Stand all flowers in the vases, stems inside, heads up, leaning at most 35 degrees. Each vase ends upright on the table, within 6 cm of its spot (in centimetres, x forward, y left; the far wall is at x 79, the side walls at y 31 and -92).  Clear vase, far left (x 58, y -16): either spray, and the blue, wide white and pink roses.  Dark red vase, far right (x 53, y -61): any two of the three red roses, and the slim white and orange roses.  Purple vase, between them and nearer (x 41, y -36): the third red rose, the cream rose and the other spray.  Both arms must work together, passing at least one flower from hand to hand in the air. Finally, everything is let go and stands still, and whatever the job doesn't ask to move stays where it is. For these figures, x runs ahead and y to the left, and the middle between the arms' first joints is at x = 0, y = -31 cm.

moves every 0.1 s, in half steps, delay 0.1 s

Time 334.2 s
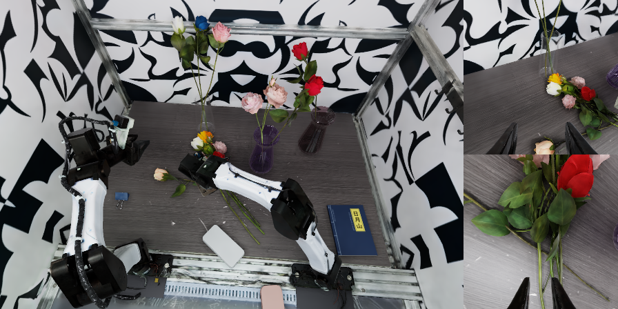C558 R485710353508592539587475542020 L426666373545542579587499451046

R523512486495500486500
R525512488495500486500
R523510488495500488500
R523510488495500488500
R523510486495500488500
R523510486495500488500
R523510486495500488500
R523510486495500488500
R523510486495500488500
R521510488495500488500
R519510490495500490500
R516508495497500492500
R510508497498500494500
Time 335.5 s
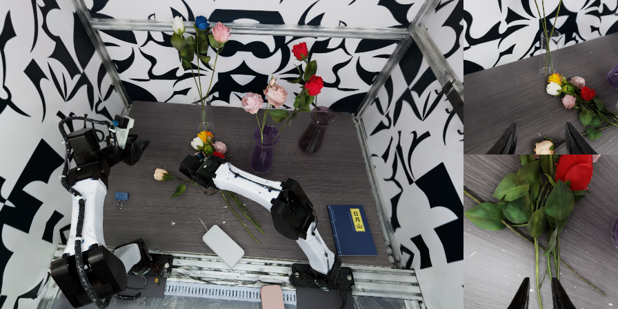C558 R487710352510592538586473542020 L426666373545542579587499451046

R510508497
R508506497
R506506498
R506506498
R506506498
R506506498
R508516505498502494495
R513526513498504494495
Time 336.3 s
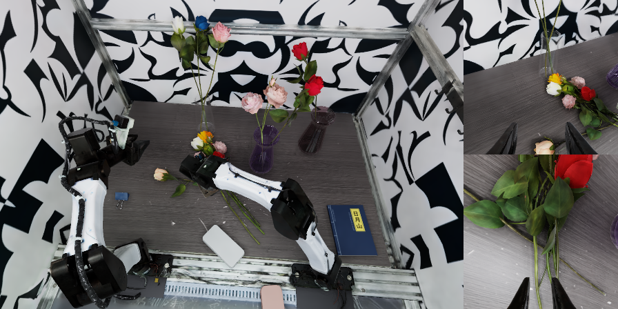C558 R487711352511592537586473543018 L426666373545542579587499451046

R516542519495506492500
R520552526493508491500
R518556529493508491500
R512550525495506492500
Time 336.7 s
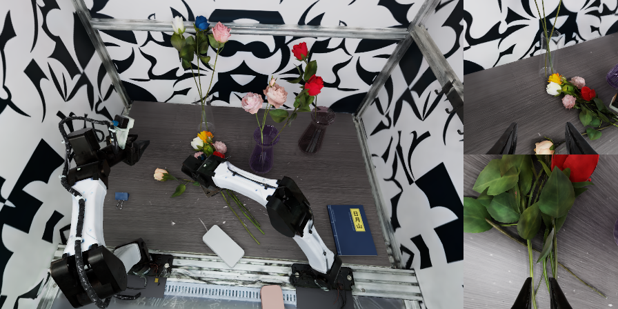C558 R490718355517593533586470540016 L426666373545542579587499451046

R506536520496504496500
R501524516498502498500
R497518516500502500500
R497518514500502500500
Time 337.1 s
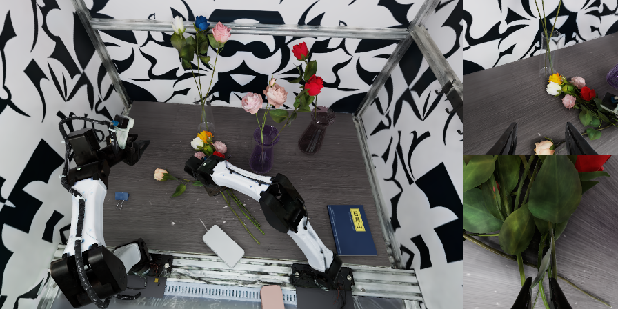C558 R492724357521593531586468539016 L426666373545542579587499451046

R499520512498502498500
R499520512
R501518512
R501512508
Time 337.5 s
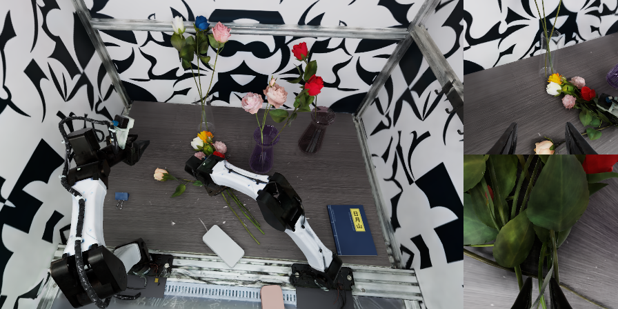C558 R492726358522593530586467539016 L426666373545542579587499451046

R496508504
R494508500
R496508500
R496508500
R496506500
R496506500
R496506502
R496506502
R496506502
R496506500
R496504500
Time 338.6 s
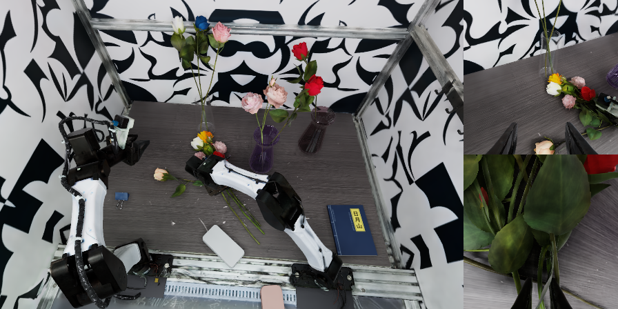C558 R492727358522593530586467539015 L426666373545542579587499451046

R496504502
R496502502
R496502502
R496502502
R496502502
R496502500
R496502500
R496502502
R496502502
R496502502
R496502500
R496502500
R496502502
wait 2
R496502500
R496502500500500500485
R496502500500500500485
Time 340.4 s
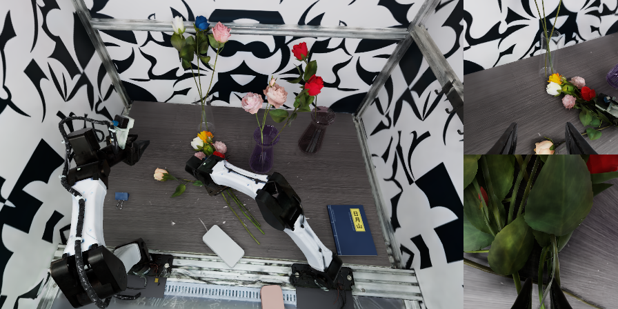C558 R492727358522593530586467539004 L426666373545542579587499451046

hold
hold
hold
hold
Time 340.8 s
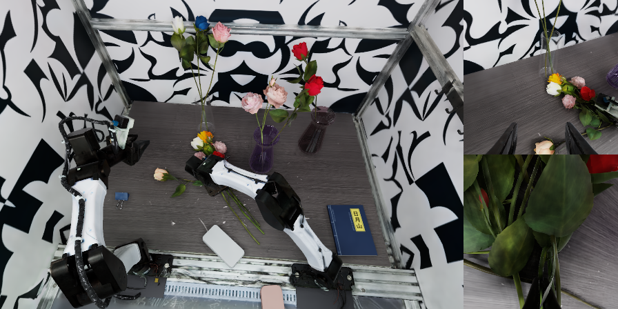C558 R492727359522593530586467538002 L426666373545542579587499451046

R504498494498500498499
R509496485
R518492472496500496499
R527486460494502496499
R535478439492506495499
R540472423490508495499
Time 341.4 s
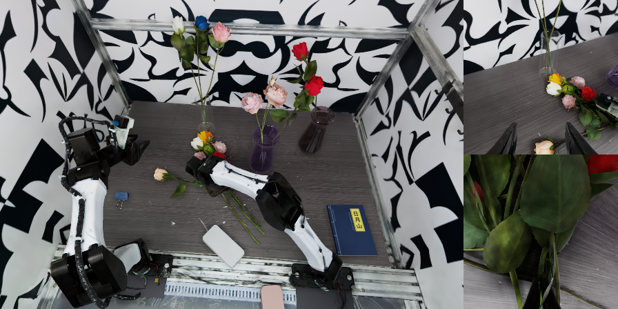C558 R494727357524593529587466537002 L426666373545542579587499451046

R543464408488512495499 L517510493494496498500
R548458398488514495499 L535520485488490497500
R538460421490512497499 L531520486488488497500
R538462427492516499499 L540532479482482495500
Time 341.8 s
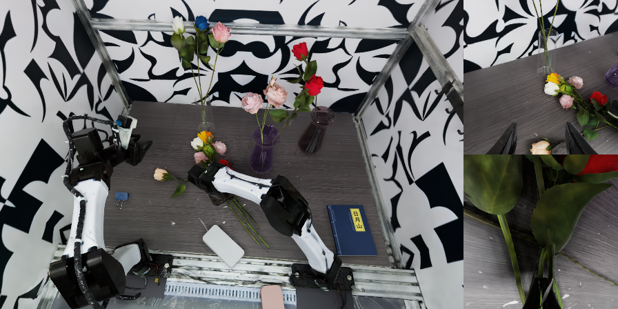C558 R499725345528593523587465534002 L431667372545544578587497451046

R538464429494518498499 L544542476475474494500
R542466426494520496499 L550550474471472492500
R544466420494522498499 L548552472469466492493
R544470420496524498499 L542554473467460493493
